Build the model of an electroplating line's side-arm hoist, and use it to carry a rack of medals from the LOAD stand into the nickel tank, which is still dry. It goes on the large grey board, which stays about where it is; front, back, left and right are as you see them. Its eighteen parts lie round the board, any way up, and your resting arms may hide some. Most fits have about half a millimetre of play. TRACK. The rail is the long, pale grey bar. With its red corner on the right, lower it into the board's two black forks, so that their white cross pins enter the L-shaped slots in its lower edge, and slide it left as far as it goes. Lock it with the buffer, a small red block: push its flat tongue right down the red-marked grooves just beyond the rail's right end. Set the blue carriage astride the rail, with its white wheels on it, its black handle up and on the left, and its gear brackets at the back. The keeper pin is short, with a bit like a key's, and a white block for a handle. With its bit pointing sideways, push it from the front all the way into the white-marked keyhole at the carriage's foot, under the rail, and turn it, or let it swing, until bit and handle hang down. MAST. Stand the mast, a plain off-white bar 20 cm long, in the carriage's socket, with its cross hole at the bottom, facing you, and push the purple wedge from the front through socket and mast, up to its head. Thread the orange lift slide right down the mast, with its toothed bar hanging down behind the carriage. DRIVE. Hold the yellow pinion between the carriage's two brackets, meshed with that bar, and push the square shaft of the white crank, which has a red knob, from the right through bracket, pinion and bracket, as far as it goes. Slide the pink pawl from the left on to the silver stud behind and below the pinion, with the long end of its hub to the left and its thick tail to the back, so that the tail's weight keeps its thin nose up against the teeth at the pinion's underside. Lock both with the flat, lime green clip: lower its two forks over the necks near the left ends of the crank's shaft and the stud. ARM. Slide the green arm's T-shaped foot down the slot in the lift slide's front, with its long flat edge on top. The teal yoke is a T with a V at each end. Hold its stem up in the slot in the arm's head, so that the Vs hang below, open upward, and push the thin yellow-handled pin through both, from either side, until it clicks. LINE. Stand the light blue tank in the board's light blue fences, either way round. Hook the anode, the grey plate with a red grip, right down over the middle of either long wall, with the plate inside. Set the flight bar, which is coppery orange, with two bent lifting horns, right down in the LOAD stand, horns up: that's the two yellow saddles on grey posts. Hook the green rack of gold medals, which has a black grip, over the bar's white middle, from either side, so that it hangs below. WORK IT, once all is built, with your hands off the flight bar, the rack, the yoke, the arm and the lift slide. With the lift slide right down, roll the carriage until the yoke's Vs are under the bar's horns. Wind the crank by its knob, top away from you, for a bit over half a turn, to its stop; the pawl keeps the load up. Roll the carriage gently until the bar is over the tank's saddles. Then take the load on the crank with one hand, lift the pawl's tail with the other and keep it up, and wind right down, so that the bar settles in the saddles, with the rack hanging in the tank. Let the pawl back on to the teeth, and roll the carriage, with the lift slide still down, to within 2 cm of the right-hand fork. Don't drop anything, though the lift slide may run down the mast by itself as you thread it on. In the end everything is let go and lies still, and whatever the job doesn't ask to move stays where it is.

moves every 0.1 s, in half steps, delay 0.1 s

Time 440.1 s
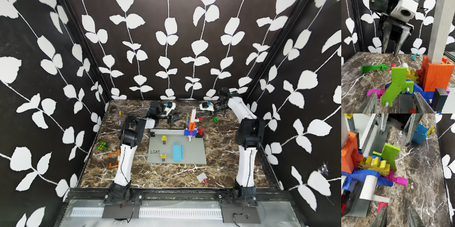C550 R549680400424564511488470595025 L519680394600501497497494400046

hold
L500508500
L500508502
L500508502
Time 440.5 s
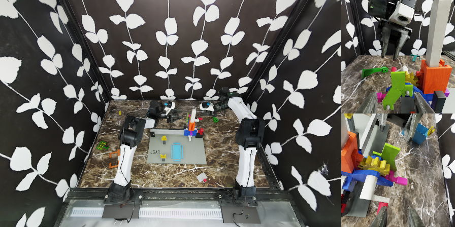C550 R549680400424564511488470595025 L519678394600500497497497400046

L500508502
L500508502
L500508502
L500508502
L500508500
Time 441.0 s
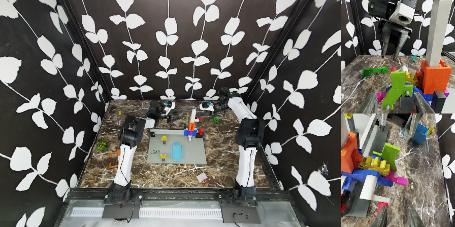C550 R549680400424564511488470595025 L519678394600500497497496400046

L500508500
R510494500500502498500 L500508502
R523490501498504498500 L500504502
R543492511496514499500 L500504502
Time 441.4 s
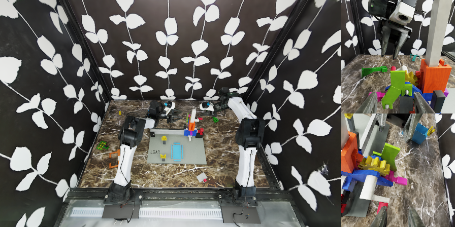C550 R550680400424564512488469594025 L519679394600500497497495400046

R563500517493524497500 L500504502
R580524528487540499500
R581540536484552499500
R576548539484560499500
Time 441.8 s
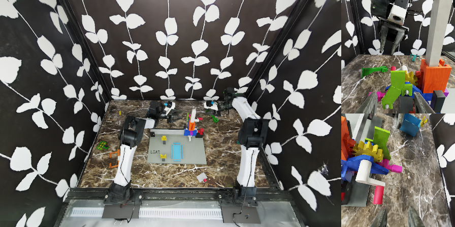C550 R559682403425564518500474596025 L519679394600500497497495400046

R572536548490564500500
R570526548497568503500
R570520550499570506500
R569518546502572510500
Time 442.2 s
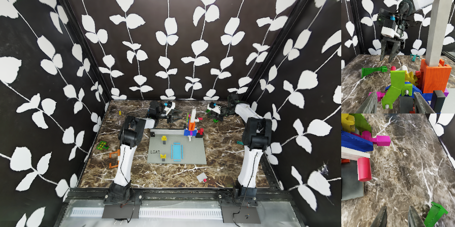C550 R569694405432566530528486595025 L519679394600500497497495400046

R569514546504572511500
R569508542507572515500
R568500541510570518500
R561488538514566517500
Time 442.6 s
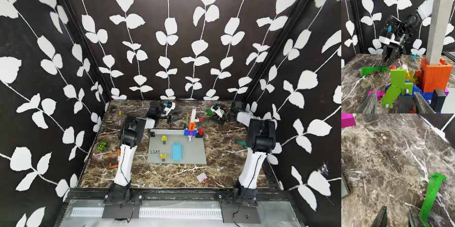C550 R577703407441565547558494581025 L519679394600500497497495400046

R557482535516562519500
R546474535518554517500
R541472536517546515500
R533470538519536510500
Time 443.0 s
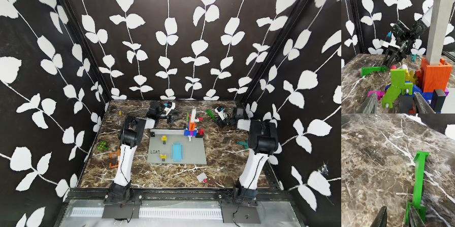C550 R583708408449561561578501563025 L519679394600500497497495400046

R525472538518530508500
R519476531515522505500
R515482521511516502500
R513488514508512500500
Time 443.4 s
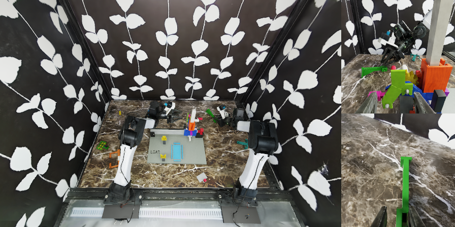C550 R585706412454555569584502554025 L519679394600500497497495400046

R512492508506510499500
R511494506505508497500
R511496506503508497500
R509496504503506497500
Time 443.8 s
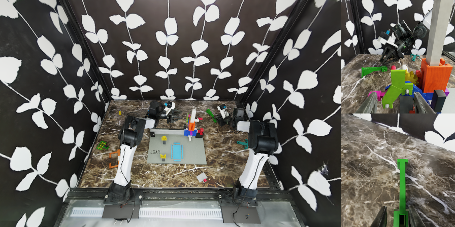C550 R586706413455554571585502552025 L519679394600500497497495400046

R505492505
R503494503
R500494502
R500494500
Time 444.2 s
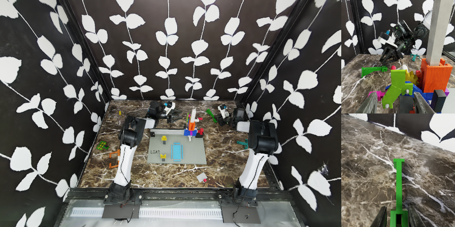C550 R587706413458554573587500550025 L519679394600500497497495400046

R500494500
R500496500
R500496500
R498496500
R498496500
R498496500
R500496500
R500496500
R500496500
R493502508
R489508517
R486516528
R481522537
R480534539
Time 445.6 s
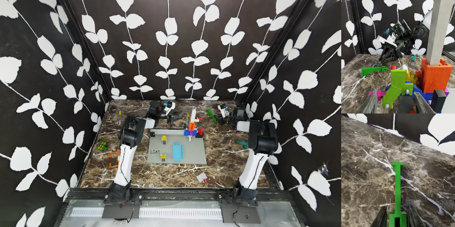C550 R586704415458553574586499550025 L519679394600500497497495400046

R482548532
R487550525
R491544524
R493536524
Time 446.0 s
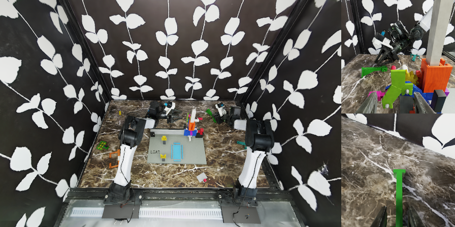C550 R584707419457553573586499551025 L519679394600500497497495400046

R493534524
R491536523
R491538523
R490540521
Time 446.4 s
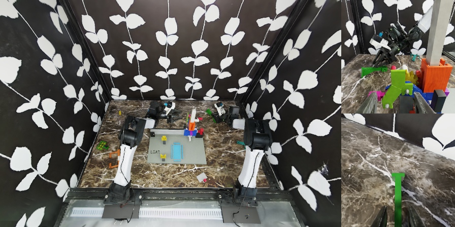C550 R583708421457553574586499551025 L519679394600500497497495400046

R491540523
R494536518
R495534513
R496532509
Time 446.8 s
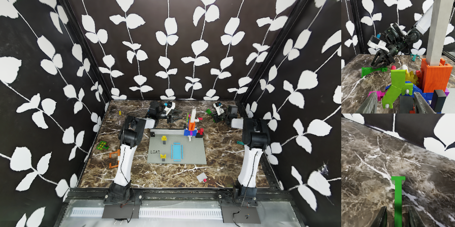C550 R582709423457553574586499551025 L519679394600500497497495400046

R498530509
R498530509
R498530509
R497528505
R496518501
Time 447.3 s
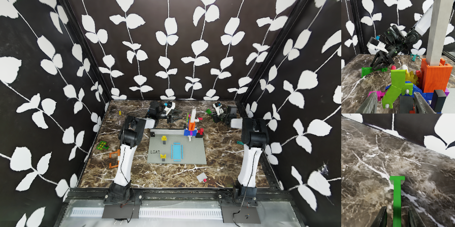C550 R582711424458553573587500550025 L519679394600500497497495400046

R498504502
R501496504
R502496502
hold
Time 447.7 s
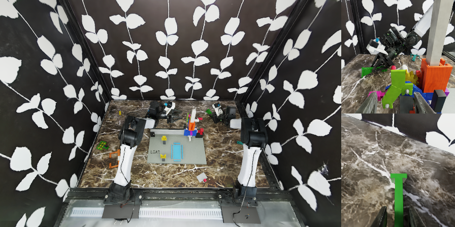C550 R581713424458554573587500550025 L519679394600500497497495400046

hold
hold
R502500500500500502475
R500502500500500502475
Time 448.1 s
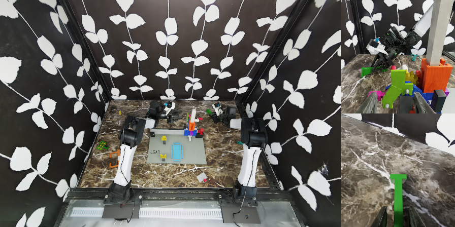C550 R581713424458553573587500550017 L519679394600500497497495400046

R500502498500500502491
R500502498500500500491
R500500498500500500491
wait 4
R500488498
R500476498
R501448504504500499491
R500420510508500500491
R498380521516500499491
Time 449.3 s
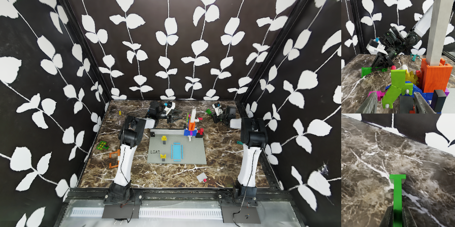C550 R581713424458554573587500550010 L519679394600500497497495400046

R497338533526500498491
R497346533526500498491
R495330532530500498491
R489330525530500498491
